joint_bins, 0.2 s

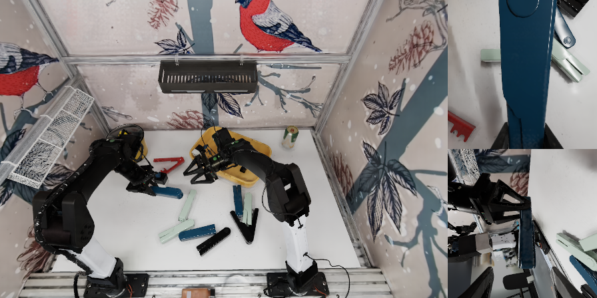R joints 30 120 98 -43 -71 31, 312 64 191, -36 89 -28, 3 -29 -96, 57. L joints -5 97 81 -77 27 102, 286 200 146, -8 -43 -90, -96 27 -4, 28. Camera -128 -54 869, 65 -1 -76, -1 -100 0

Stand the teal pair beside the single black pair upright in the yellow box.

131 130 129 131 127 131 161 128 126 127 129 127 127 18
